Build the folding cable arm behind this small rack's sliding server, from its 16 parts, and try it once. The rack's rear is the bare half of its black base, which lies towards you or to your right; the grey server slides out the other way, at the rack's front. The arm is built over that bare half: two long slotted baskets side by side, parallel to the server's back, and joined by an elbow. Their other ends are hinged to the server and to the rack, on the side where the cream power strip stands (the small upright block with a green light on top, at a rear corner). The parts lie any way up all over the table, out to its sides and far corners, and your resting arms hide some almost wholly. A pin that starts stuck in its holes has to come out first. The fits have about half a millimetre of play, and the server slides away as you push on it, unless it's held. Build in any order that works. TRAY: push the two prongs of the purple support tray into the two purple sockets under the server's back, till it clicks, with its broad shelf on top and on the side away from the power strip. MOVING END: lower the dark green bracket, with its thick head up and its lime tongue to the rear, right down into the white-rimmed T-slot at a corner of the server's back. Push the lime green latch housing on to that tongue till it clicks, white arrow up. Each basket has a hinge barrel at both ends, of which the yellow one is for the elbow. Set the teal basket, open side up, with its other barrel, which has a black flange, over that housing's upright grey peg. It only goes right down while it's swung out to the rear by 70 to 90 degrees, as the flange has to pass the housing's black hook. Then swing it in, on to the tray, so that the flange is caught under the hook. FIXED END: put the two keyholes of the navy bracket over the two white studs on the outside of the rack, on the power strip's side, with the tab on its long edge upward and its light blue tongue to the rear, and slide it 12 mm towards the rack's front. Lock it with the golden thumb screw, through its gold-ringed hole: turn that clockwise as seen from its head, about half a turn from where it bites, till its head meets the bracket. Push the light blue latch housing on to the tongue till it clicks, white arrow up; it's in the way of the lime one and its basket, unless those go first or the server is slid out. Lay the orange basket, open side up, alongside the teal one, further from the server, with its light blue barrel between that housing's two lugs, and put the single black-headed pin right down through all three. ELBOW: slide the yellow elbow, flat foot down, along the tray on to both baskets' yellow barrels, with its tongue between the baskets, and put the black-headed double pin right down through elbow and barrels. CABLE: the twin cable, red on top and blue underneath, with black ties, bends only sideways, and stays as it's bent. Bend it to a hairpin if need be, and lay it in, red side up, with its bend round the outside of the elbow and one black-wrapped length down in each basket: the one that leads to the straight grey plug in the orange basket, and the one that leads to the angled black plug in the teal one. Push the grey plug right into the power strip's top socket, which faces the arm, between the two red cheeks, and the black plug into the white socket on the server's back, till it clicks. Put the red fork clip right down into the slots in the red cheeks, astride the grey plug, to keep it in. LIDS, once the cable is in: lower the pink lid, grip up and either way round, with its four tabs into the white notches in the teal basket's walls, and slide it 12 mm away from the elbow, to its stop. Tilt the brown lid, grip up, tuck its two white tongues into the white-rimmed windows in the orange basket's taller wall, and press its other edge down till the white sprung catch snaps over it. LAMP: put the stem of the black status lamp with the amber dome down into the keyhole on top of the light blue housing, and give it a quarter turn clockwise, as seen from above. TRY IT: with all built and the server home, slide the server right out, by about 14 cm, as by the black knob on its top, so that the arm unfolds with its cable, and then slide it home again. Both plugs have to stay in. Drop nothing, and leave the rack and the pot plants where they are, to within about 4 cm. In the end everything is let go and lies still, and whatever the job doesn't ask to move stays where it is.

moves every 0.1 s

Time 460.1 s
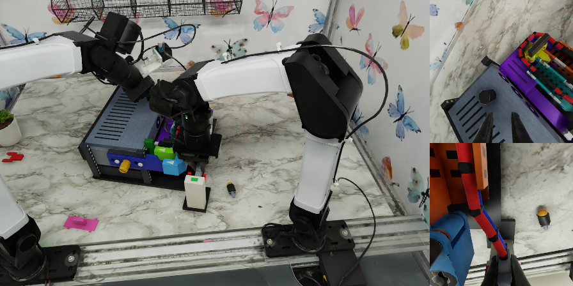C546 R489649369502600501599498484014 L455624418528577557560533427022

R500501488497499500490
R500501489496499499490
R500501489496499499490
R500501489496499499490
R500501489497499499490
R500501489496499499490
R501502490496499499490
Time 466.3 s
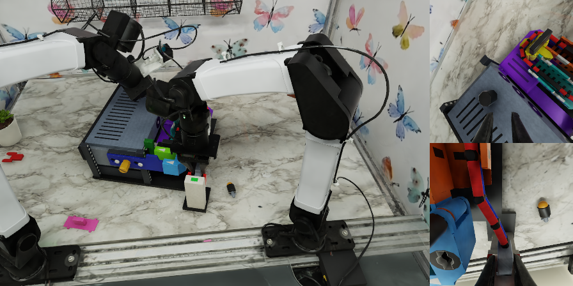C546 R488646366502600499599498485023 L455625421528581552555531423022

R501463505 L508501510489522503500
R503471507501493499500 L509500504488525501500
R503480509502485499500 L509501500487526500500
R503487511502478499500 L507502497487527498506
R502490513502475498500 L506503495487527497506
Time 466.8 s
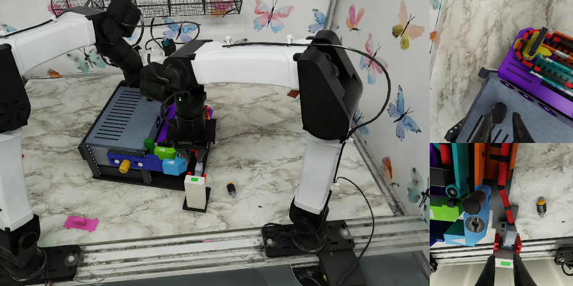C546 R486637367500600498600500501023 L456626428537587534533521408026

R500491514503474499500 L505502493487528495505
R499493516503473499500 L504501492487528492500
R500494516503473499500 L503499490487527489500
R499494517503473499500 L502499488487526487500
R499494517503473499500 L501501486488525484500
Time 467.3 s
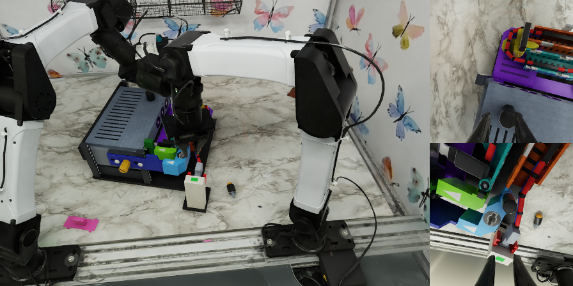C546 R484634369499600499594501535023 L455628432550586512508509401029

R499494517503473499500 L501502486489524482500
R499494517503472499500 L500507486490523480512
R499494517503472499500 L500510489492521477512
R499494517503472499500 L503506488493516482507
R499494517503473499500 L506498487495511486500
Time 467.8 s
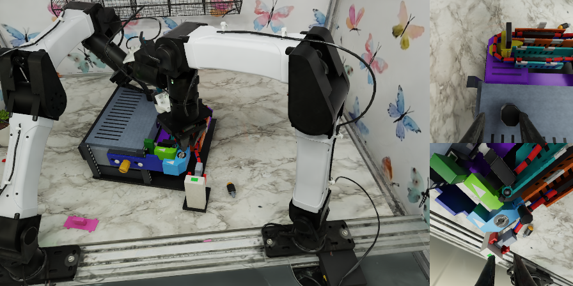C546 R483631371499600499575502566023 L452632432567574494488502401041

R498495518504473499500 L508496488496507493500
R496496519504473499500 L507497488496504495500
R493497522504472498500 L508496490496503495500
R490499524504472498500 L508496491496502495500
R485502528504473499505 L506497492496502496500
